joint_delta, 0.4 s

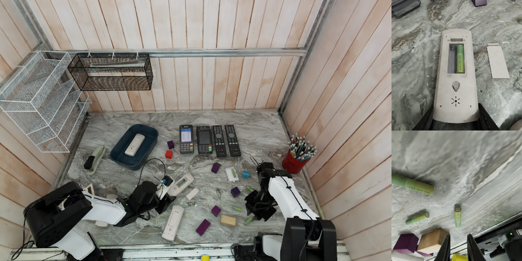R joints -5 69 38 -68 -10 47, 130 -284 49, -15 20 -97, -80 -61 -1, 21. L joints -47 92 21 33 -1 -1, 240 45 13, 53 -57 -63, -73 -68 0, 48. Camera -138 -68 891, 64 -1 -77, -2 -100 -1

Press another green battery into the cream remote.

R489517473548504482501 L500500500500500500493
